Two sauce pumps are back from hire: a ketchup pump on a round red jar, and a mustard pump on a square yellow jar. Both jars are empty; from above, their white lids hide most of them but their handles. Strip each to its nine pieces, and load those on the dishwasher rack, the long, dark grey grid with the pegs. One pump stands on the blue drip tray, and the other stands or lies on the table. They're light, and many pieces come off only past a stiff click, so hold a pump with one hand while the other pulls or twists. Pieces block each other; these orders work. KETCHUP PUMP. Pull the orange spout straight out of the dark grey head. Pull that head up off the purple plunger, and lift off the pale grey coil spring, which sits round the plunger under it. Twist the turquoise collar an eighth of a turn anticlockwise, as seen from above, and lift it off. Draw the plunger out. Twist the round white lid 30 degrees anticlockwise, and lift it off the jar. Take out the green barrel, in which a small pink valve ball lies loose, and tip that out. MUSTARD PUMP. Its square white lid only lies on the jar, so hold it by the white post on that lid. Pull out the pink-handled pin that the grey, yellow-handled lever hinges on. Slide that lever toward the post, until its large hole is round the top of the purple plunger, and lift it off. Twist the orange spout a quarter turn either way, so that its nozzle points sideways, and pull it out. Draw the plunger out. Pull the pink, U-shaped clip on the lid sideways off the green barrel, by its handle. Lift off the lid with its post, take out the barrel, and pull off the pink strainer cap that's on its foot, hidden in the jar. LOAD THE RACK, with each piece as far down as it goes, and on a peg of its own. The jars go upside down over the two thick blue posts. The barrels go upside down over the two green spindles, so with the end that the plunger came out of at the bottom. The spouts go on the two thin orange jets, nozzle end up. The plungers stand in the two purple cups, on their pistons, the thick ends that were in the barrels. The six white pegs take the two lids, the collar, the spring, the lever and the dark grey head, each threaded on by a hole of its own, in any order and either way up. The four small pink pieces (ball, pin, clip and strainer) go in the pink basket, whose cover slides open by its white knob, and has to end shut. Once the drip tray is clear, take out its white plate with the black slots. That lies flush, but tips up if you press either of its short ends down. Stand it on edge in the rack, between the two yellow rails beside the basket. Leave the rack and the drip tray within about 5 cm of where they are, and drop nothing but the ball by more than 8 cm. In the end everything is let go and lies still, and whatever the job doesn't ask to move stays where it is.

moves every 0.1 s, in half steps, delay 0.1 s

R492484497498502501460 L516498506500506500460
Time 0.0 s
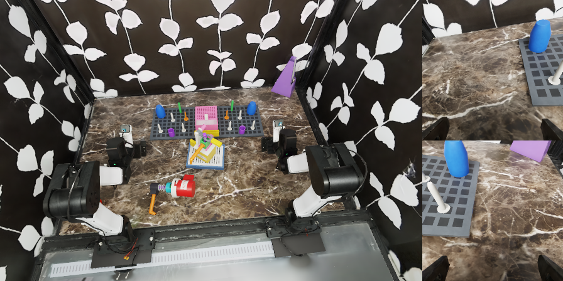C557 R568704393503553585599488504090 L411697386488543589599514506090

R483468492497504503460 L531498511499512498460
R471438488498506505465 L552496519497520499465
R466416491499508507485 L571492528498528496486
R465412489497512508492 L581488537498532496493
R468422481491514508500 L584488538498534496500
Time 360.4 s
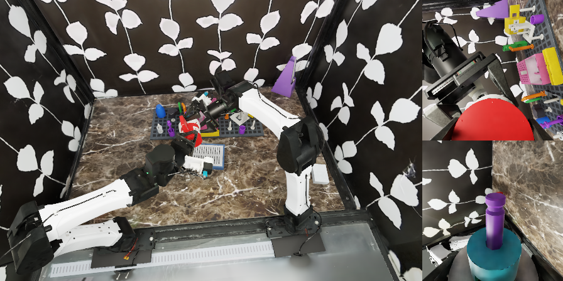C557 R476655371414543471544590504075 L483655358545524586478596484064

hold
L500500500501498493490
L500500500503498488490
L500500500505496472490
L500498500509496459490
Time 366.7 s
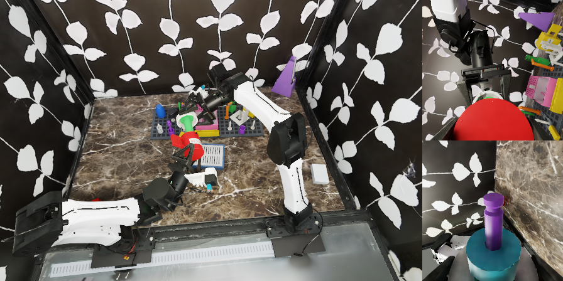C557 R474654378414542470542591505075 L485654345540493591527596495064

R502508506 L508494492504506500490
R502502504 L507492495504506498490
L505492496503504497490
L504494498
L502496499
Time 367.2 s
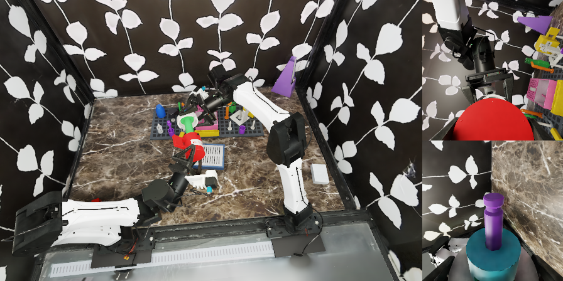C557 R474656379415543471544590504075 L486653344543492590525597496064

hold
hold
hold
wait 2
L482504493
L464504483497500499490
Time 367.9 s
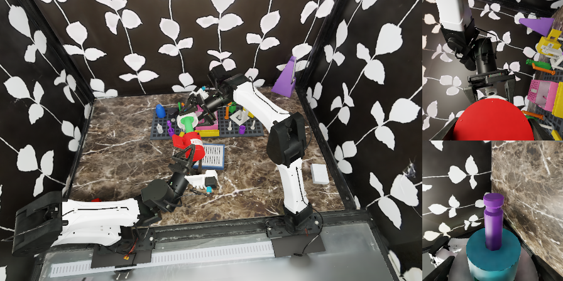C557 R474656379415543471544590504075 L486653344543491590527596497064

L438504472496498500490
L426506469493498499490
L417516470490496502490
L421536499479492502490
L428550529468490503490
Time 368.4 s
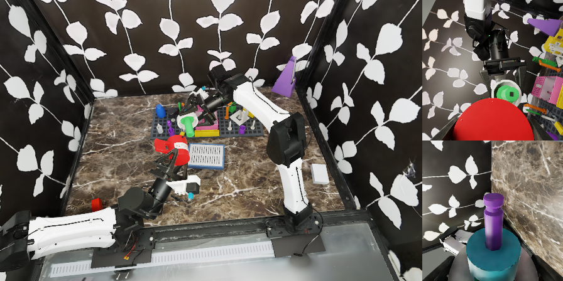C557 R474656379415543471544590504075 L473648337543486589535594498064

L452556536470492506490
L467560549465494504490
L476544556463498496490
L475528563467498488490
L474520566466498482490
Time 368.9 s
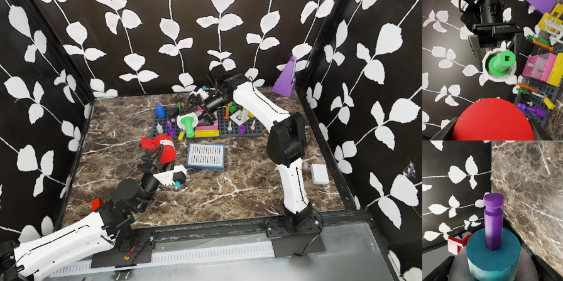C557 R474656379415543471544590504075 L461655346534501594537592486064

L478520564465502478490
L480514561466502477490
L479510563467500475490
L478510564467500473490
L477508562469498474490
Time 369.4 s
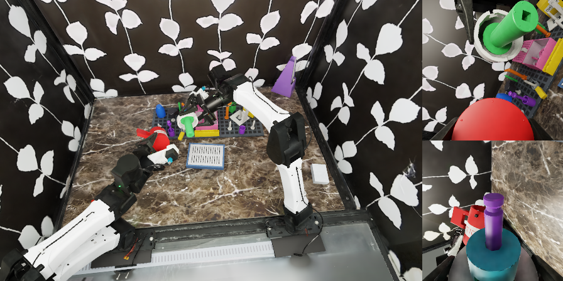C557 R474656379415543471544590504075 L454660359529516594545585472064

L473506564469496474490
L471504565469496474490
L470502563472496475490
L468506566470494476490
L468512566468494477490
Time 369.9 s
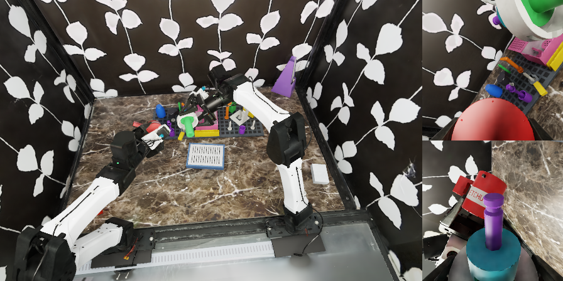C557 R474656379415543471544590504075 L447664373526531591558571459064

L469510564471494478490
L470512567468492477490
L474514570468492477490
L475514569468490477490
L479518572466490477490
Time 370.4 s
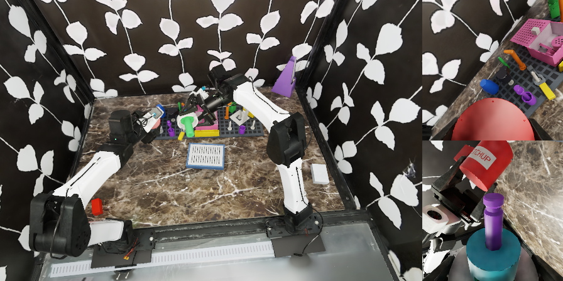C557 R474656379415543471544590504075 L441666388526544586568555451064

L483518573465490478490
L486518578465488478490
L486522578465488478490
L485526576462486477490
L484528574460486478490
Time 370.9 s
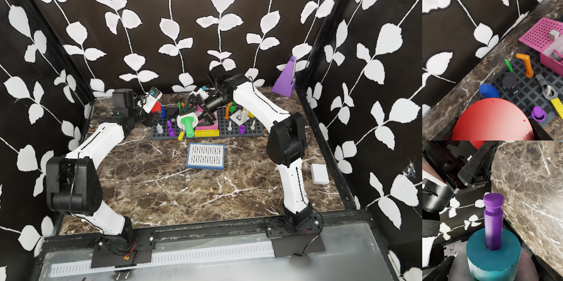C557 R474656379415543471544590504075 L439669407528556578577536447064

L483530573460486478490
L484530570458486479490
L483534566457486477490
L482538560458488479490
L483540547459488481490
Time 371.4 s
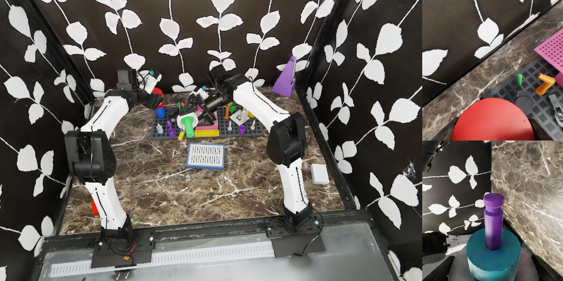C557 R474656379415543471544590504075 L438670427530565570583518448064

L483542531460490482490
L486538519463490485490
L486534504469492489490
L488538492475494491490
L486542488477496492490
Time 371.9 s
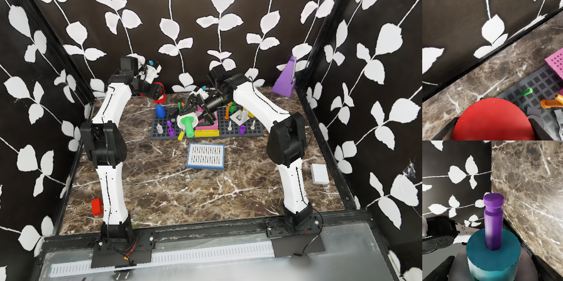C557 R474656379415543471544590504075 L437673437532572562586505450064

L486542493482496493490
L484538498484494494490
L484534498487494495490
L486530497489496496490
L485528496489496496490
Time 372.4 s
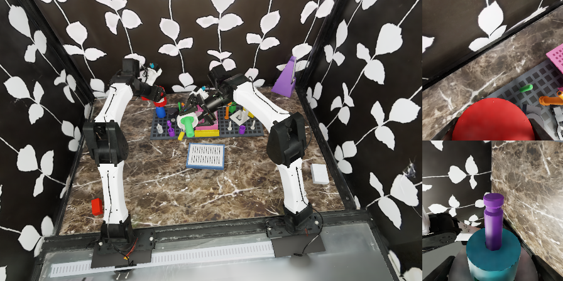C557 R474656379415543471544590504075 L437678437533575558587500451064

L485526496492496497490
L485526496492496497490
L485526496492496497490
L485520496492496497490
L486518497492496497490
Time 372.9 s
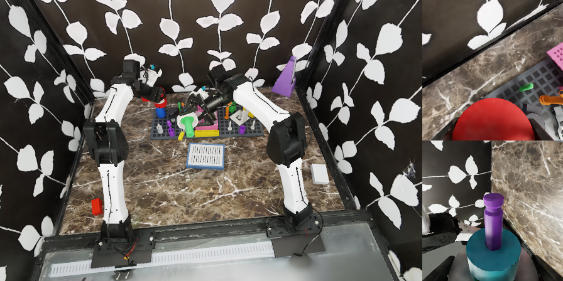C557 R474656379415543471544590504075 L437679437533575557587500451064

L486518497492498497490
L492516497495498498490
L498508496
L503498497
L505496496
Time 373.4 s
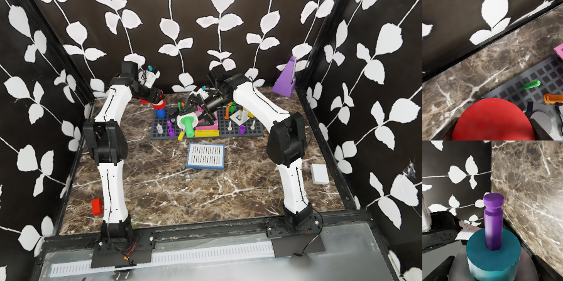C557 R474656379415543471544590504075 L435682437533576556588497453064

L505496496
L503496497
L503496497
L503496497
L502496499
L501496497
L499496498
L499496498
L500492500
L500490500
L500492500
L500492500
L500492500
L500490500
L500490500
L501492502
L498492501
L496492502
L496508500
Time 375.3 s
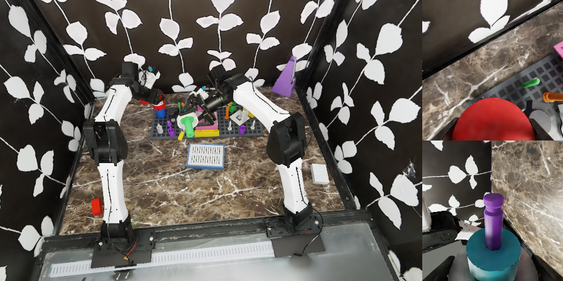C557 R474656379415543471544590504075 L435683437533577555588497453064

L498524501504500500490
L497544503
L498548510
L498536516508500499490
L497532512
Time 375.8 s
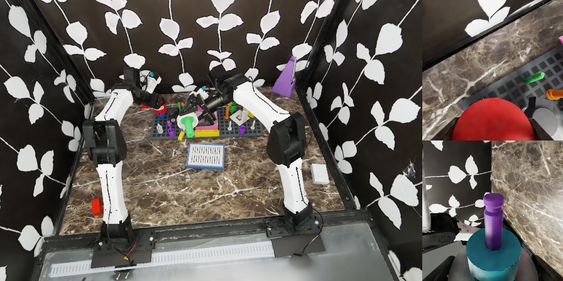C557 R474656379415543471544590504075 L435689435533577555588497453064

L498528510
L499528509
L498526510
L497528508
L497524508
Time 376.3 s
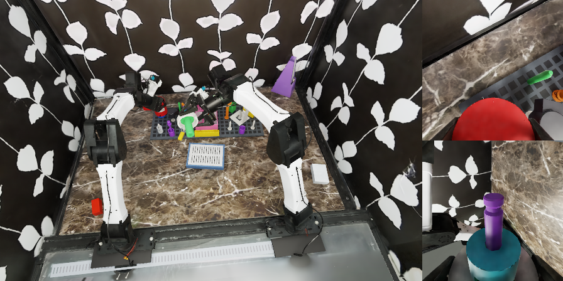C557 R474656379415543471544590504075 L435693436533576556588497452064

L497528508
L497528508
L497530508
L496526506
L497524508
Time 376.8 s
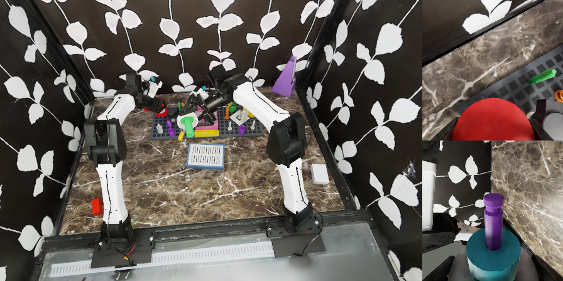C557 R474656379415543471544590504075 L435695436533575557588497452064

L496522506
L496520506
L496520506
L496520506
L496520506
